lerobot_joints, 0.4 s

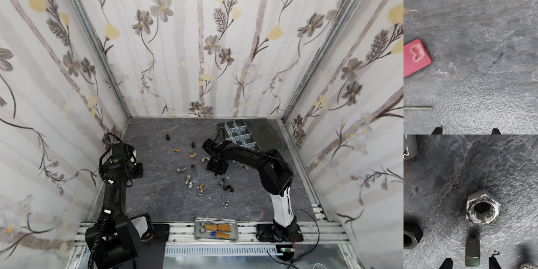R joints 43 120 89 -57 0 69, 293 -28 35, 3 2 -100, -44 -90 -3, 26. L joints 20 64 50 -55 5 8, 237 376 137, 37 5 -93, 17 -98 1, 39. Camera -130 69 884, 63 -1 -77, 0 -100 2
{"right_j1.pos": 42.8, "right_j2.pos": 119.5, "right_j3.pos": 88.8, "right_j4.pos": -56.7, "right_j5.pos": 0.3, "right_j6.pos": 69.1, "right_grip.pos": 27, "left_j1.pos": 20.4, "left_j2.pos": 64.4, "left_j3.pos": 50.4, "left_j4.pos": -54.5, "left_j5.pos": 5.3, "left_j6.pos": 7.6, "left_grip.pos": 41}

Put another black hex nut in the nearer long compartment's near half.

{"right_j1.pos": 42.7, "right_j2.pos": 123.6, "right_j3.pos": 91.0, "right_j4.pos": -57.6, "right_j5.pos": 0.3, "right_j6.pos": 71.0, "right_grip.pos": 26, "left_j1.pos": 20.4, "left_j2.pos": 64.4, "left_j3.pos": 50.4, "left_j4.pos": -54.5, "left_j5.pos": 5.3, "left_j6.pos": 7.6, "left_grip.pos": 42}
